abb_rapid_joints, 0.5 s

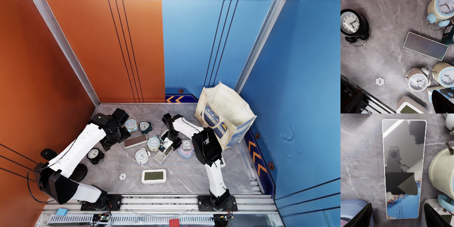R joints 34 122 94 -63 -12 -109, 317 -54 54, -12 17 -98, 61 79 6, 76. L joints -24 84 83 -82 -13 -63, 259 231 211, 20 17 -97, 64 -77 0, 94. Camera -120 -59 901, 65 0 -76, 0 -100 0
T_ROB_R: MoveAbsJ [33.7,122.3,94.5,-63.0,-12.1,-109.4], vmax, fine, tool0;
T_ROB_R: g_MoveTo 75.6;
T_ROB_L: MoveAbsJ [-24.2,83.7,83.0,-82.1,-13.2,-63.0], vmax, fine, tool0;
T_ROB_L: g_MoveTo 93.7;

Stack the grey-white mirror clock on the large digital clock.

T_ROB_R: MoveAbsJ [35.1,122.7,90.1,-55.7,-12.1,-107.4], vmax, fine, tool0;
T_ROB_L: g_MoveTo 94.0;
